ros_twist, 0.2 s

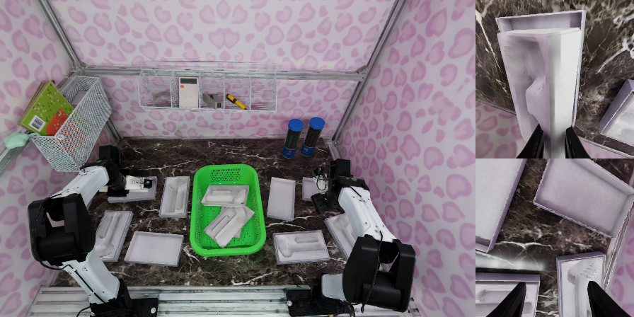R 286 -379 125, 29 -14 -95, 18 -97 19, 61. L 411 384 93, 34 16 -93, -94 1 -34, 21. Camera -109 -32 876, 64 -4 -77, -5 -100 1

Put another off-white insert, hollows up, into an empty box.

right_twist: {linear: {x: 0.000, y: 0.000, z: 0.000}, angular: {x: 0.00, y: 0.00, z: 0.00}}
right_gripper: {position: 0.062}
left_twist: {linear: {x: 0.016, y: -0.011, z: -0.035}, angular: {x: -0.06, y: -0.16, z: -0.03}}
left_gripper: {position: 0.000}
